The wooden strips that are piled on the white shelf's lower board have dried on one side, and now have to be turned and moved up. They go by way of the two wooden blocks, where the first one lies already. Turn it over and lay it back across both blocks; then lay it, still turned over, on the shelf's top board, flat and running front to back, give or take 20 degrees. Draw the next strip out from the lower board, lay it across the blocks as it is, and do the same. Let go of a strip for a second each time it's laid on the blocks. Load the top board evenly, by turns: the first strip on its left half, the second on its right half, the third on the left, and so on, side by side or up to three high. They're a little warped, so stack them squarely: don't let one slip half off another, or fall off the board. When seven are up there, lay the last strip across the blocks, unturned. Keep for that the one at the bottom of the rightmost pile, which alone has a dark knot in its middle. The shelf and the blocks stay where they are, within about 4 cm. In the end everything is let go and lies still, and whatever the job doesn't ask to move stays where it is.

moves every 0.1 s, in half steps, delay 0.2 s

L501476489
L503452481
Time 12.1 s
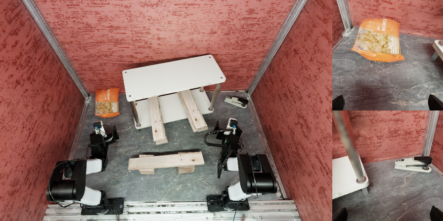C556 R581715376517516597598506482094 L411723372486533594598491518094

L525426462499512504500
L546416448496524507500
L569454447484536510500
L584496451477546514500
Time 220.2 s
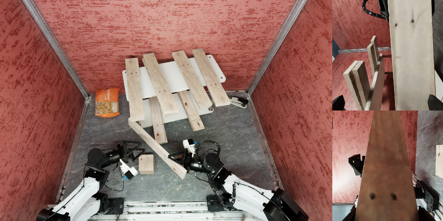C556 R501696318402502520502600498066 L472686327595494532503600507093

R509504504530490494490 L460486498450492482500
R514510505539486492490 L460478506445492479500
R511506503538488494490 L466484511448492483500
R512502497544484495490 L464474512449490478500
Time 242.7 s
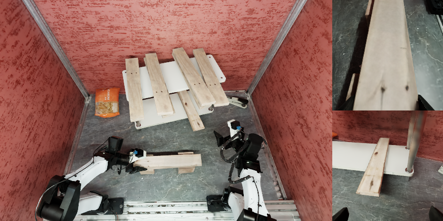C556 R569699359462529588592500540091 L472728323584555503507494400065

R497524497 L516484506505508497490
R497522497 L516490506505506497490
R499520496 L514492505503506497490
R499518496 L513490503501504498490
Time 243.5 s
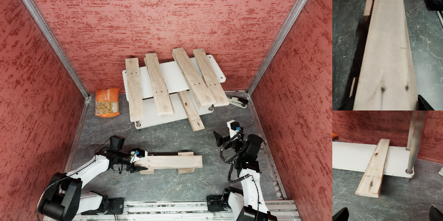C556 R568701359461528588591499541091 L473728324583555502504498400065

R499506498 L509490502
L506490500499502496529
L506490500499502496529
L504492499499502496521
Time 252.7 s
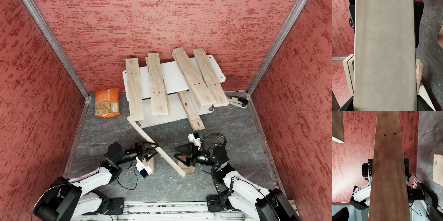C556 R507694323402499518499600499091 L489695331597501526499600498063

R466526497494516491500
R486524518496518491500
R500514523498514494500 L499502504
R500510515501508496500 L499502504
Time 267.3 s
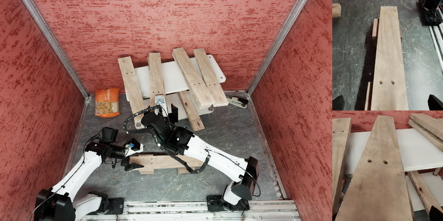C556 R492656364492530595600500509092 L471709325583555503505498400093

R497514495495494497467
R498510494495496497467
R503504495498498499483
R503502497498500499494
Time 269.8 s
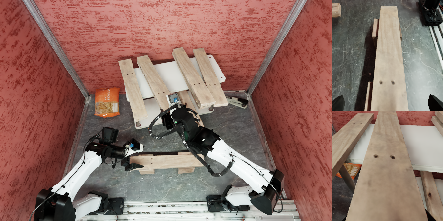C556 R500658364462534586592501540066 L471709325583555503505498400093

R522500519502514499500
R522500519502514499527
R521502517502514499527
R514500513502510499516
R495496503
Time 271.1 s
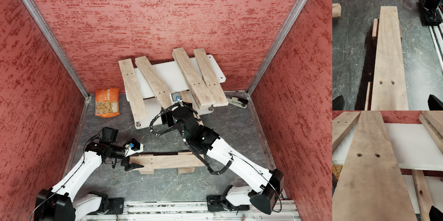C556 R505660367470534589595499532092 L471709325583555503505498400093

R494490500
R493490498
R493490498
R495490497
R495490497
R495492497
R495494497
R497498497
hold
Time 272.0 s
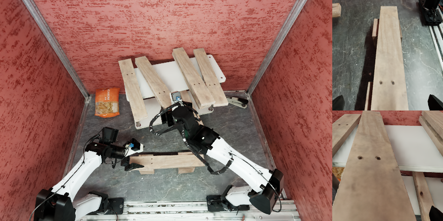C556 R504658367469533589595500533092 L471709325583555503505498400094

hold
hold
hold
hold
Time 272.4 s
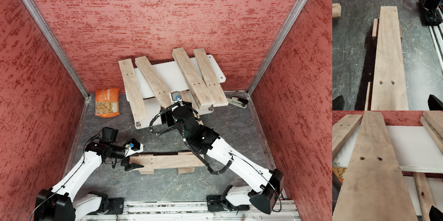C556 R504658367469533589594500533092 L471709325583555503505498400094

R491500496
R481500492
R471500491500500500487
R469502494499502498487
R472506497499504498493
R476510496
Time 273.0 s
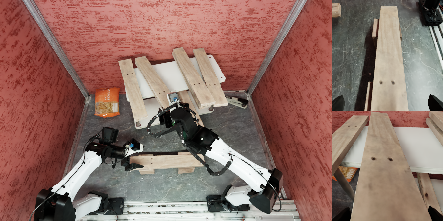C556 R500657365466532588593500536080 L471709325583555503505498400094

R481510497
R478510495
R476510496
R476512494
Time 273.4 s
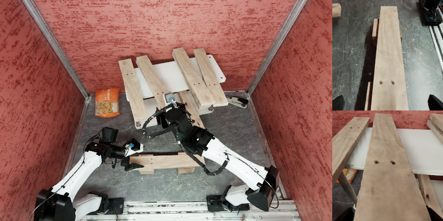C556 R498657365468532589594499534080 L471709325583555503505498400094

R475512492
R473514493
R476514494
R482514494
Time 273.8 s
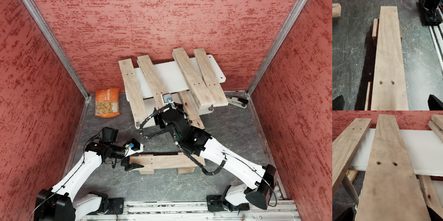C556 R495657364468531590594499534080 L471709325583555503505498400094

R486514495
R491514496
R491516498
R491516498
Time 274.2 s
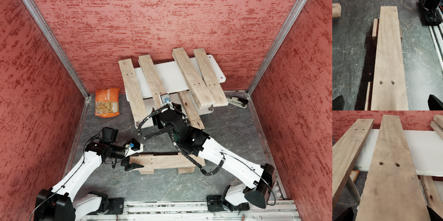C556 R494657364468531590594500534080 L471709325583555503505498400094

R491516498
R493516498
R495514497
R497512497
R499508498
R500504500
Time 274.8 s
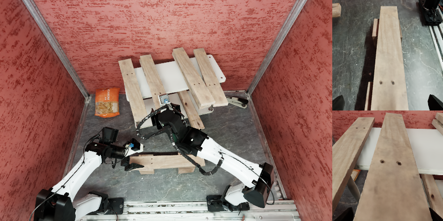C556 R493658363468532589594500534080 L471709325583555503505498400094

hold
hold
hold
hold
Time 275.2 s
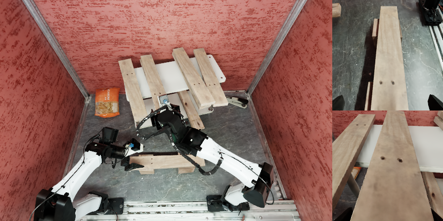C556 R492659363468533589594500534080 L471709325583555503505498400094

R510496477
R517496454
R524494427
R534492408
R539490413
R554496422500506500500
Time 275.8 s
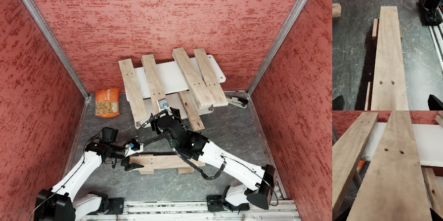C556 R493658354465533588593499537080 L471709325583555503505498400094

R564506429502510499500
R568512436501512498500
R585518463501512498513 L504516499
R601524490503512497513 L508530498
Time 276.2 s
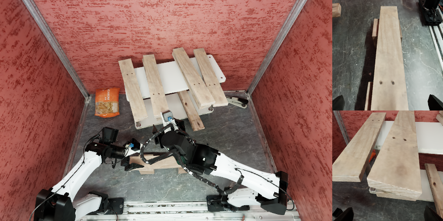C556 R497657340462533587592501540080 L471709325583555503505498400094

R611534504503510495507 L512544497
R587524508503508497500 L511534501
R576522507 L514540507
R574528505 L517550510
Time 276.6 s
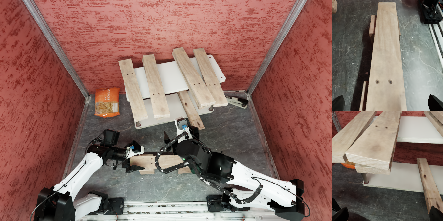C556 R512659337465532588593502536092 L472714323584555502504497400094

R585536507 L520566507
R565524503 L515552510
R561526504503496497500 L513538517504496501500
R562538506503494495500 L514530521506496500500
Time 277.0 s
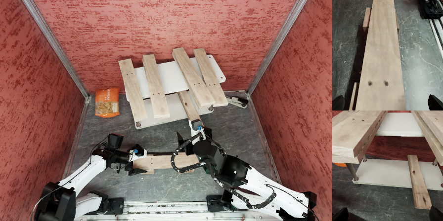C556 R524662338467531589594502534092 L474723321583555500504495400094

R573548512503494495500 L515538517
R551530505504492499500 L511532511
R542528510506490500500 L505520511
R541532514506488500500 L504506514
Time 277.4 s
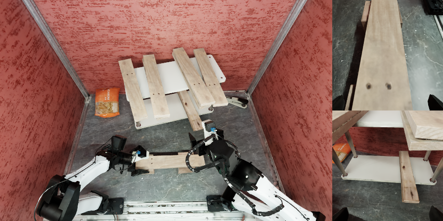C556 R538668340469532589595501532092 L476728322583556501504496400094

R553550521506488498500 L503506510
R533534514506488500500 L502508506
R520530513509482502500 L499508504
R517532518511478501500 L499508502
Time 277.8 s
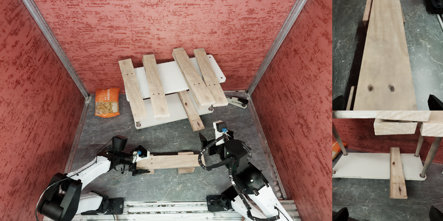C556 R549676343472533590596502529092 L476727324584555503505498400094

R541544529511484501500 L499506502
R524530521513484501500
R511526520515480500500
R511530526516478500500
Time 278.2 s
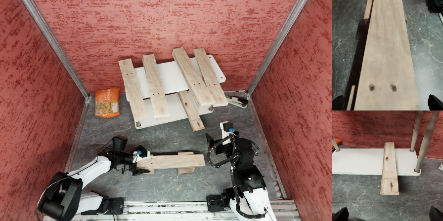C556 R557684347471534589595504529092 L476728324583556503505498400094

R532546535514484498500
R524536527512486499500
R515532527516484498500
R519530532518486497500
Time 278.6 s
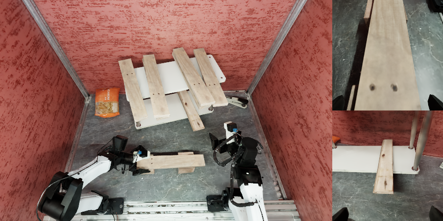C556 R561691351467534588594505533092 L476728324583556503506498400094

R528540534517488495500
R530538534515490496500 L499500498500500500460
R524528527517490495500 L500500500500500500460
R510504516519490495500 L501474498500500492473
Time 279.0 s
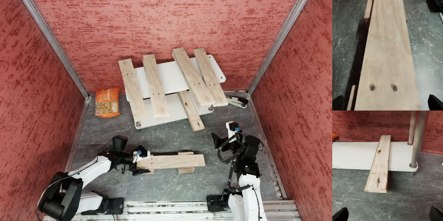C556 R567702357464534587593507536092 L476728324583556503506498400075

R502490506519492493500 L502450499502500483483
R498486499515494494500 L503420497502500477483
R499494496511496495500 L506390498506498467483
R498500494507498496500 L512372497508500461490
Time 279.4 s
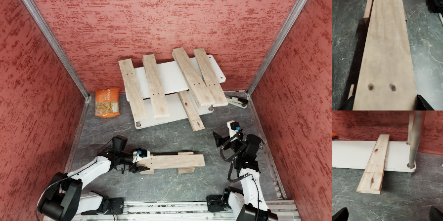C556 R568703359462530587592505539092 L476728324583556504507496400065

R500502494505498497500 L517360495510500458490
R500504494 L519356493510498458490
R501500496 L518352491510496460490
L517374493509500464490
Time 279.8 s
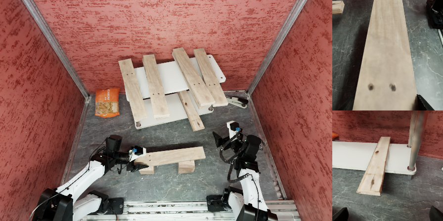C556 R568703359461528588592503540092 L475716324587548511513498401065

L517372495512500466490
L518364497514498465490
L516346500521496463490
L515354502526498466490
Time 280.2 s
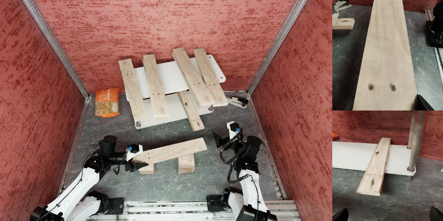C556 R568702359461528588591501540092 L475706323590540516521494402065

L516350504529496468490
L513350503527494470490
L511338501529490470490
L509358504530492473490
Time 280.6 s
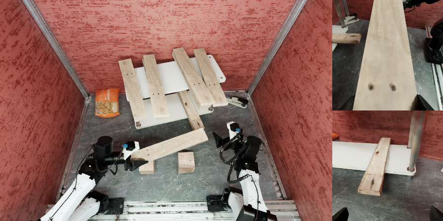C556 R568702359461528588591501540092 L476693322593530522526492404065

L506378507529494478490
L504378507527490476490
L502358508528484474490
L503330505534480470490
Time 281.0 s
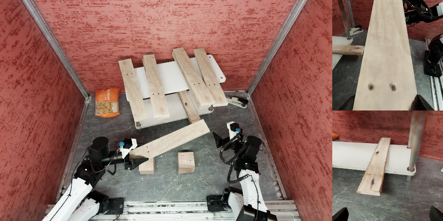C556 R568702359461528588591501540092 L477684322593524527530490405065

L502342506537484474490
L497366505535488476490
L495368512531482477490
L493352514531474475490
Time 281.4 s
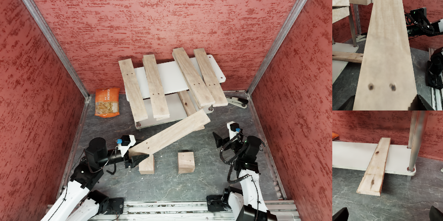C556 R568702359461528588591501540092 L478674323592518534536491407065

L494354510533476475490
L490348511533474475490
L483348521529462476490
L481332530526452474490
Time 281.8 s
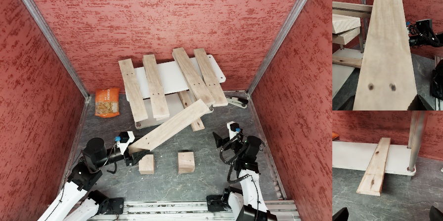C556 R568702359461528588591501540092 L479666324589515542544492411065

L478348526527460476490
L470360537523454477490
L465374547518446481490
L465376555514438482490
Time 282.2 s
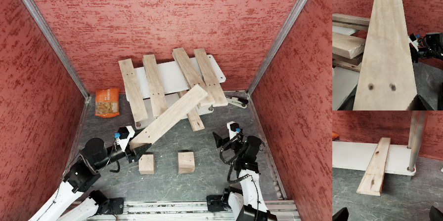C556 R568702359461528588591502540092 L480656327583513554555493417065

L463374555514438482490
L454386560512434482490
L448388561510432483490
L447394564510432485490
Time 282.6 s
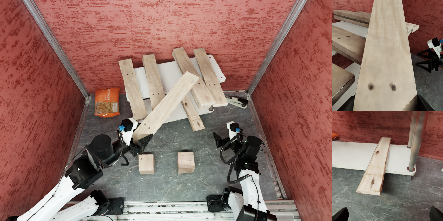C556 R568702359461528588591502540092 L479652335565521573575494434065

L448400561509434485490
L448406561507434486490
L447410559507434486490
L449412557507436486490
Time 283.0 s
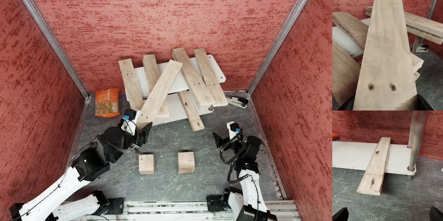C556 R568702359461528588591502540092 L476650345541529587591497458065

L448418555507436486490
R481510515496502499500 L448422553505436488490
R463518531489504497500 L447426551504434491490
R444526546484506494500 L449432542506440490490
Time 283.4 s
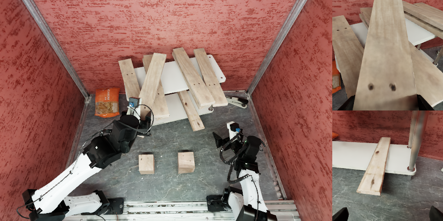C556 R568703359462528588592502540092 L474648355516536592599500483065

R445520558483512492500 L449438534506444492490
R452506569487518491500 L446444529507448494490
R474492559494518493500 L445444521511456493490
R472496559494520493500 L444452521511458495490
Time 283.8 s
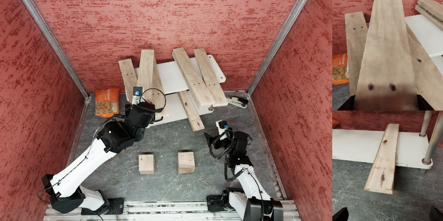C556 R557710363460540582591504542092 L474647361498542591600502501065

R464500561492518494500 L442458522507460496490
R443504567488516493500 L446456531508458498490
R457500557492514494500 L451458525510462497490
R470500558495516495500 L450478522506468498490
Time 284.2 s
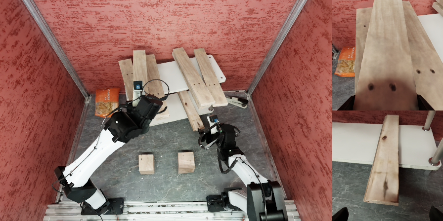C556 R548714372467550580593502537092 L472647366485547587599502516065

R478504558495514497500 L449488518503474497490
R472506559495512497500 L449488520503478497490
R473502553496508499500 L460486519505484495490
R475496546498508501500 L469482516506488492490
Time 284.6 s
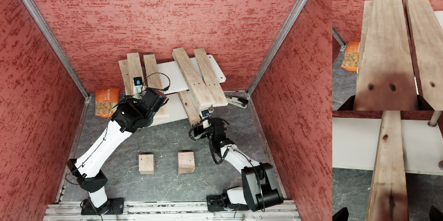C556 R544718379472556578594501533092 L468651370476552582597505525065

R482492534 L476474511510490491490
R485492531 L478474512511490493490
R489492528 L479476514511490495490
R488492532 L479478516509490496490
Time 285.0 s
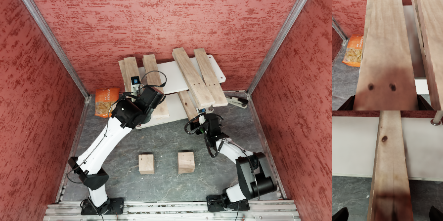C556 R542719383475558578595501531092 L467654371476556579596505526065

R488488532 L478484518507492496490
R488488534507502502500 L480488518505492497490
R489486536507500502500 L479494516503492497490
R490484534507500502500 L483494513503492497490
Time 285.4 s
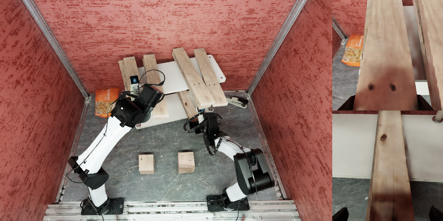C556 R541721385475559577595501530092 L466654373476557579596503527065

R491478529509500502500 L483494513504494499490
R490476523509500504500 L484494510504494501490
R489478521509500502500 L484494508502494501490
R489478521509500502500 L485494506502494501490
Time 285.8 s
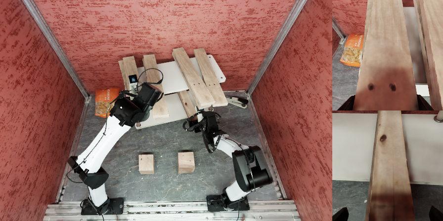C556 R541722387475560576595501530092 L466654373477557579596501528065

R489478521509500502500 L485494506502494501490
R492480519507500502500 L485494506502494501490
R497486511507500502500 L486494504503494503490
R498494507 L490492501
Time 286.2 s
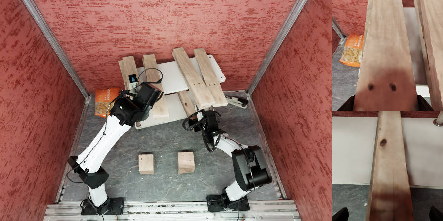C556 R540720389475558578595501530092 L465654374476557579596501528065

R499498502 L492492500
L491492498
L491492498
L491492498
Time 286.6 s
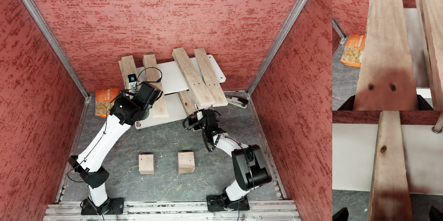C556 R540719390474556579595501530092 L465654374476557579596501529065

R501504498 L494492500
R501504498 L496492499
R501504498 L498492501502500499522
R499504496 L500494500503500497522
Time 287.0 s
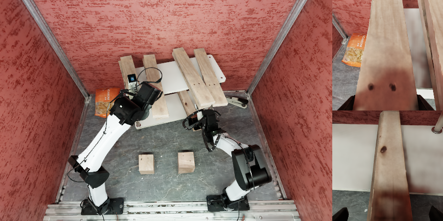C556 R540719390474556579595501530092 L464654374474556578595502530065

R499504496 L502496501501500498517
R501504496 L508504500
R501504498 L512504499499506496500
R501504498 L512506499497506497500
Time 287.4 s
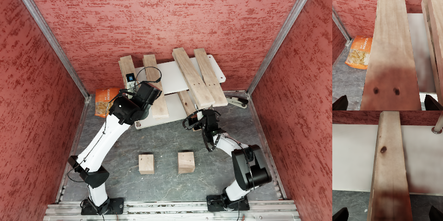C556 R540719390474556579595501530092 L462653375472554579595502532086

R501504498 L510506499497506497500
R501504498 L509506496497506497500
R499504498 L509506496498504499500
L505504497
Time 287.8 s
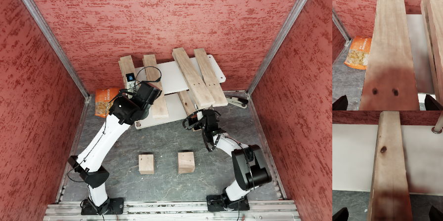C556 R540719390474556579595501530092 L463653375472554579595502532086

L503498495
L501498496
L501496496
L499496498
